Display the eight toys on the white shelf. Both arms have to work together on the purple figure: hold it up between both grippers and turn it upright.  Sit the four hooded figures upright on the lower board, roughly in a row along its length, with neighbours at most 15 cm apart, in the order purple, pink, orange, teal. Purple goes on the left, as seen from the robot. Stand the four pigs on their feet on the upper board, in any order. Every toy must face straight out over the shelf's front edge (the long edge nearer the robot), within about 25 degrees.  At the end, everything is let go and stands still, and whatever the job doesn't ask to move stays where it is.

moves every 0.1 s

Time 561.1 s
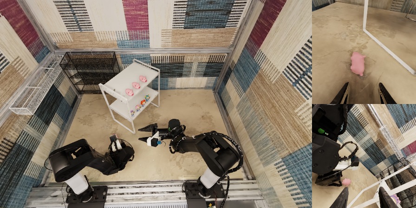C551 R478672337400501496497424565047 L440716346473541587594492533042

R501501496 L485504494499497506500
R500501497 L486505494499497506500
R500501498 L490503496499498505500
L494502498499499503500
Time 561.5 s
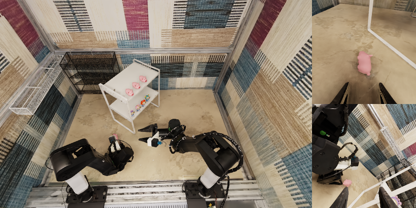C551 R478672336400501494496424565047 L437717344469541586593496535042

L497501499
hold
hold
hold
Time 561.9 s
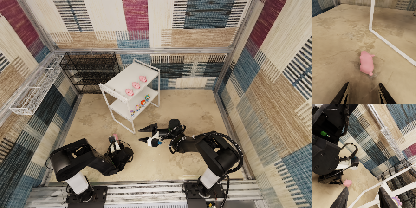C551 R478672336400501494496424565047 L436717344468541586593498536042

hold
L499501509500498499500
L498503517500495499500
L498505524500495498500
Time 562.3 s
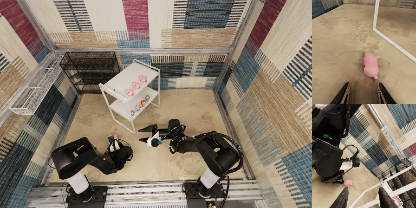C551 R478672336400501494495425566047 L434718345465541584592500539042

L503503526501497497500
L505502524501499496500
L508502519501501495500
L510502517501502495500
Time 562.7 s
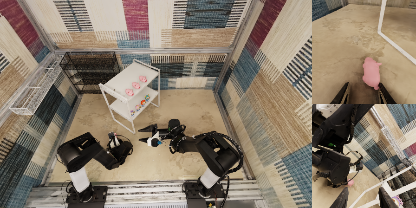C551 R478672336400501494495425566047 L431720351459540582589502545042

L510502516501503495500
L509503516501503495500
L509502516501503494500
L510502515502504494500
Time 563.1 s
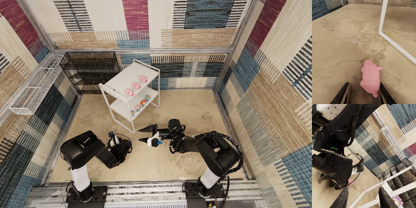C551 R478672336400501494495425566047 L430721354458541581589502545042

L510501515502504494500
L511501513502504494500
L511501510501504495500
L512501508501504495494
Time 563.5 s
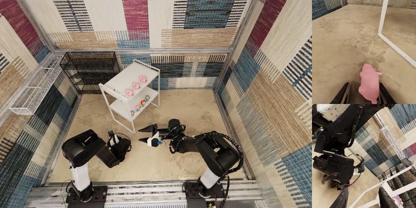C551 R478672336400501494495425566047 L430721355458540582589501545042

L512501507500504495494
L512501507500504495488
L511501507500503495488
L509501506500503496488
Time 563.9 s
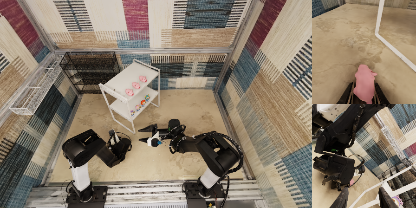C551 R478672336400501494495425566047 L432721357461541582590499543028

L506501504500502497488
L503501501500501498488
L502501500500501499488
L501501500500500499488
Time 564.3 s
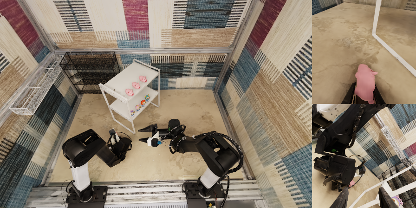C551 R478672336400501494495425566047 L433721357462541583591497542021

L501501500500500500489
L500501499500500500494
L500501499499500500494
L499501499499500500494
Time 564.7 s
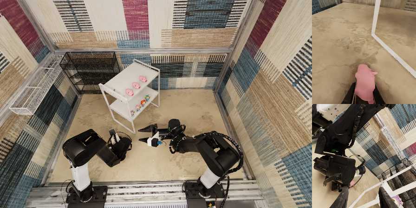C551 R478672336400501494495425566047 L433721358463541583591497542021

L499501499499500500504
L499501499
L499501499
L499501499
hold
hold
L499501499
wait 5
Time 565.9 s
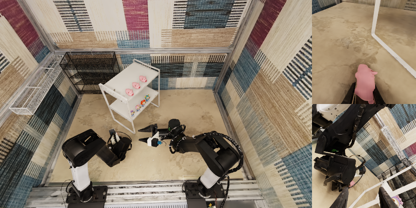C551 R478672336400501494495425566047 L433721358463541583591497542021

R499502497501500500500 L501492497
R498504494503499500500 L503482495499501500500
R498505492504498500500 L510475490497507498500
R498507490504497500500 L517470487497512496500
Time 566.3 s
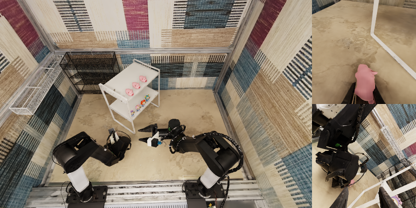C551 R478672336400501495496424565047 L434717356467546583592497539021

R497509487504496500500 L523475483495517495500
R497511485504496499500 L524484482493520495500
R497514483505495499500 L524490482493522496500
R497517482506494499500 L524491482493524496500
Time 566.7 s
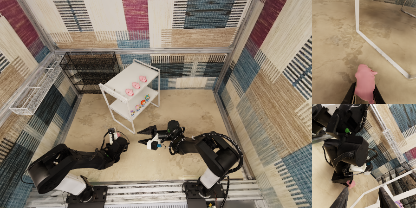C551 R477673333400501492494421562047 L439712351484553583597492524021

R496518480506493499500 L526488481494525495500
R496520479506493499500 L527483482496526495500
R496522478506492498500 L526480480496526494500
R496522479506492498500 L524479478496526494500
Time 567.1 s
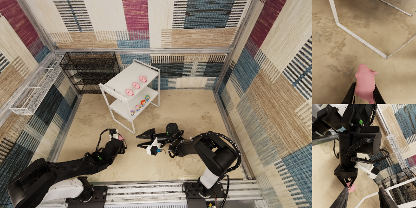C551 R475676328401502487491417555047 L447707343512560579599484498021

R497521480506492499500 L522479475496526494500
R498522480506492499500 L521481473497526494500
R498522479505492499500 L520483471497526495500
R499521479506492499500 L520484470498527494500
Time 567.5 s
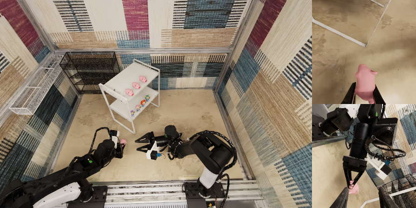C551 R474680324402503482488414550047 L452701334535563569593475475021

R499520479506492499500 L520483469498527494500
R499520480506492499500 L520481468499527493500
R497519481504493499500 L520480466500527492500
R495518483503494499500 L519478468501526492500
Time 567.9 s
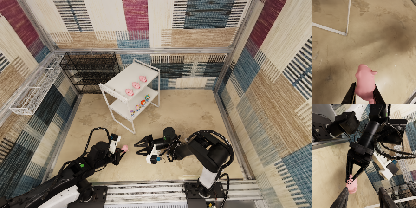C551 R473682320403504477486411544047 L455698323555564554583466455021

R496515486502495499500 L516479478503520493500
R497514488501496499500 L515479483504517493500
R497513490501497499500 L514478487505515493500
R496513490501497498500 L513474490507513492500
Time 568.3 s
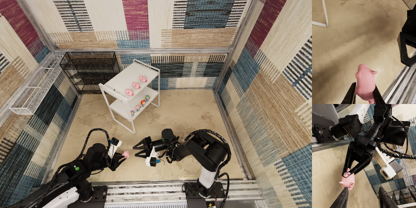C551 R472683317403504474485410541047 L457697315565564541573460445021

R496513491501497498500 L512473493508511492500
R497513492 L512473496509510493500
R497513493 L511474499509508493500
R496514494 L511473500509507493500
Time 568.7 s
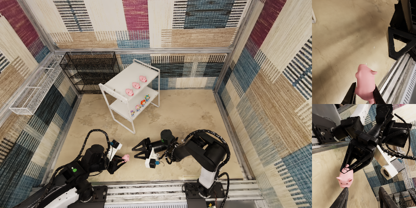C551 R471684316404505473484409540047 L458697310570563534568457440021

R496514494499498498500 L511471501510507492500
R496513494 L511471502510507492500
R497511495 L510471503510506492500
R497508495 L510473507511504493500
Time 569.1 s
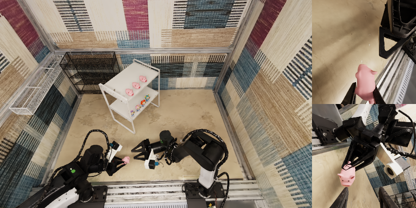C551 R470685315404505472483410540047 L459696308573562529564455437021

R498508496 L509473509511503494500
R498508497 L509474510511502494500
R499509497 L509474511511502494500
R499509497 L509474511511502494500
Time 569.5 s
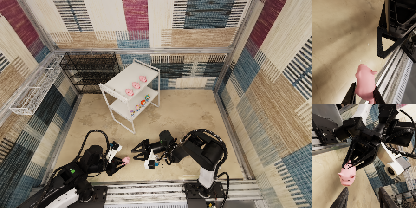C551 R470686315404506472483410540047 L459695307573562529563455437021

R499507497 L509474512511502494500
R500504498 L508477511511501494500
L507483509509501495500
L505489507506500497500
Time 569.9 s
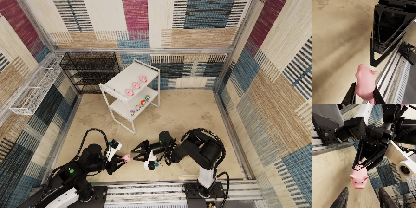C551 R470687314404506471483410540047 L460691309576557532560457433021

L503493505504500498500
L501496503
L500499502
hold
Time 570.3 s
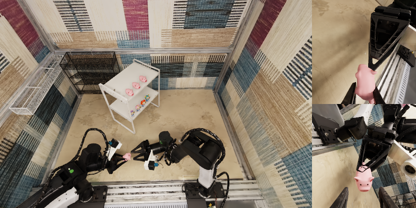C551 R470687314404506471483410540047 L461689310577554533559458431021

hold
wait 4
R494499497499496500500
R488498494498493501500
R488497494498494501500
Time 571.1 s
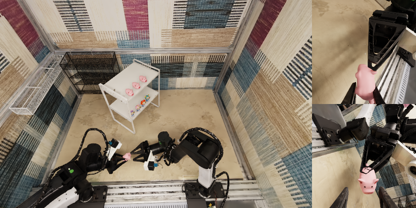C551 R468689313405506469481411541047 L461689310577554533559458431021

R486494494499495502500
R487491495499496502500
R486491496499496502500
R486492498499497502500
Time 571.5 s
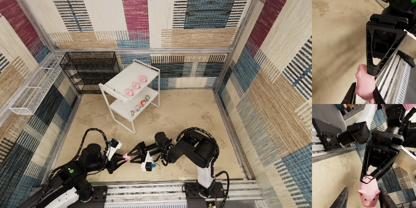C551 R465688311407505465480411541047 L461689310577554534559458431021

R488494498
R489495498
R488494499
R488494500
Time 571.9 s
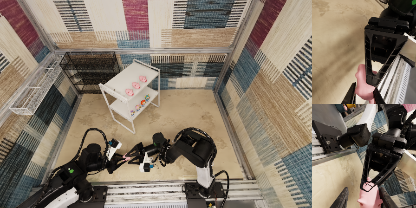C551 R463688309407505463479411541047 L461689310577555534560458431021

R490494501
R493494503
R495494504500501501494
R495494504500500501494
